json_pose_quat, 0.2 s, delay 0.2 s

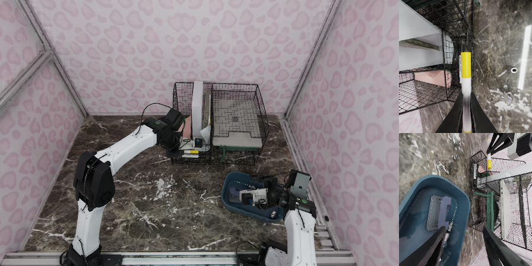R 239 -271 137, 62 51 -59, 68 1 73, 60. L 409 4 124, 26 -30 -92, -96 0 -28, 13. Camera -127 -62 879, 65 -1 -76, -1 -100 1
{"right": {"position": [0.239, -0.271, 0.137], "rotation": [0.099, 0.547, 0.704, 0.442], "gripper": 0.060}, "left": {"position": [0.409, 0.004, 0.124], "rotation": [0.007, 0.677, -0.708, 0.203], "gripper": 0.013}}

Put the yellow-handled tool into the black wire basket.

{"left": {"position": [0.450, -0.033, 0.067], "rotation": [0.000, 0.662, -0.716, 0.221], "gripper": 0.000}}
